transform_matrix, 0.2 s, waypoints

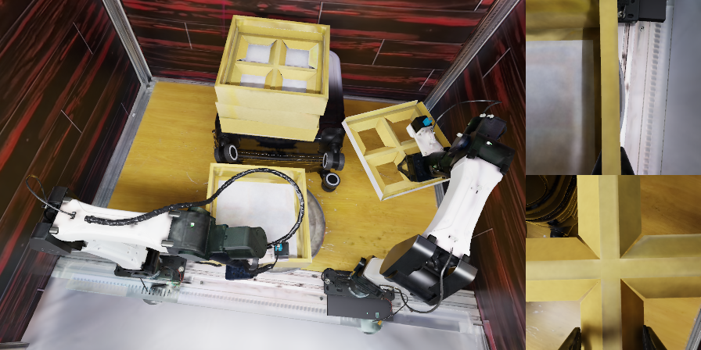R 273 -384 255, 45 19 -88, 35 -94 -3, 45. L 7 -12 192, 2 -49 -87, -100 -8 2, 8. Camera -132 -25 914, 46 3 -89, 8 -100 1
right matrix: 0.825 0.347 0.446 0.273 0.293 -0.937 0.189 -0.384 0.483 -0.025 -0.875 0.255; gripper: 0.045
left matrix: 0.079 -0.997 0.024 0.007 -0.867 -0.080 -0.491 -0.012 0.492 0.018 -0.871 0.192; gripper: 0.008

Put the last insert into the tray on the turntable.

right matrix: 0.774 0.405 0.487 0.258 0.344 -0.914 0.214 -0.367 0.532 0.001 -0.847 0.274; gripper: 0.041
left matrix: -0.024 -0.999 -0.021 0.009 -0.825 0.032 -0.564 -0.034 0.565 0.004 -0.825 0.183; gripper: 0.000
